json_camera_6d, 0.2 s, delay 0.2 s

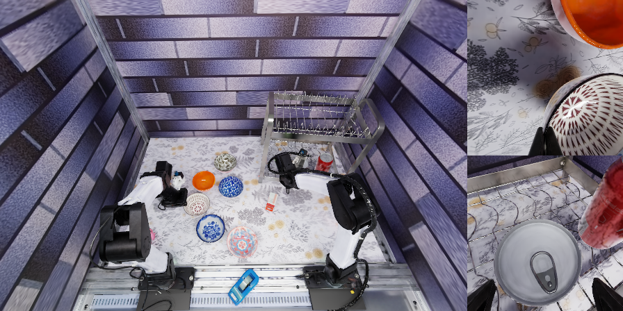R 312 66 971, 53 -15 84, 80 43 -43, 93. L -215 210 881, 30 52 80, 95 -16 -26, 4. Camera 884, -1 -64 -77
{"right": {"position": [0.312, 0.066, 0.971], "rotation": [0.295, -0.893, -0.340, 0.798, 0.426, -0.427], "gripper": 0.093}, "left": {"position": [-0.215, 0.210, 0.881], "rotation": [0.005, -0.842, 0.539, 0.953, -0.159, -0.257], "gripper": 0.004}}

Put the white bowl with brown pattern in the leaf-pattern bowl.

{"right": {"position": [0.279, 0.087, 0.918], "rotation": [0.310, -0.911, -0.272, 0.837, 0.397, -0.378], "gripper": 0.086}, "left": {"position": [-0.189, 0.154, 0.844], "rotation": [-0.167, -0.868, 0.468, 0.941, -0.282, -0.185], "gripper": 0.000}}
